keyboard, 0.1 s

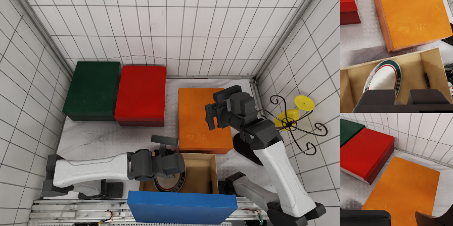R 191 673 334, -32 65 69, 91 0 41, 74. L 13 762 138, 35 86 36, 93 -27 -25, 0. Camera 959, 1 89 46, 100 -1 0

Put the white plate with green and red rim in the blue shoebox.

L> f3
